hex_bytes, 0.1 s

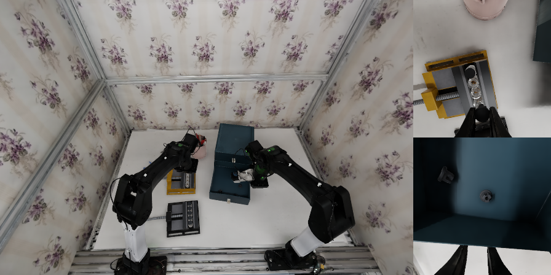R 203 776 404, -5 100 7, -1 -7 100, 24. L -100 792 490, 5 97 26, 98 0 -19, 15. Camera 904, -1 75 66, 100 2 0

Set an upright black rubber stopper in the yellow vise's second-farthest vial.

7FB7F37FF800800800BAD7D08018848038087FFFFF
